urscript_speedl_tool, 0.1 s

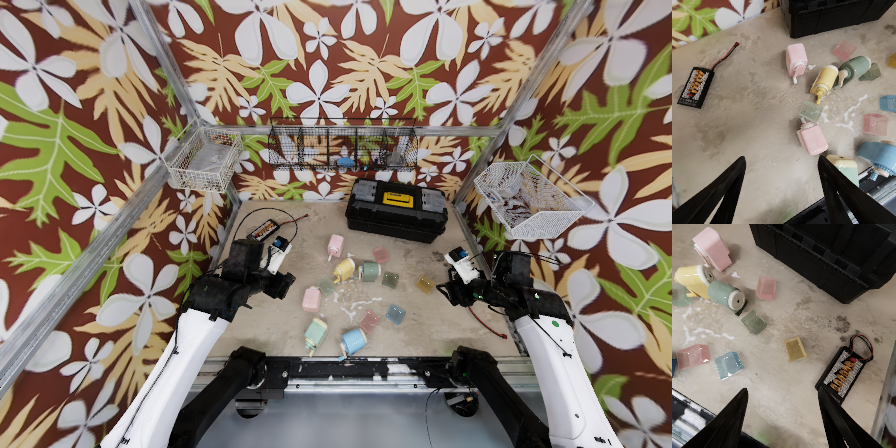R 347 616 262, -27 81 52, 89 1 45, 71. L -159 579 274, 28 80 53, 88 1 -47, 74. Camera 795, 0 78 63, 100 0 0

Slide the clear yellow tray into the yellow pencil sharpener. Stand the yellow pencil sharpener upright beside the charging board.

speedl(in_tool([-0.098, 0.058, 0.073, 0.15, 0.12, -0.19]), a=5) # right
rq_move(65) # right
speedl(in_tool([0.024, 0.061, 0.095, -0.22, 0.19, 0.24]), a=5) # left
rq_move(55) # left
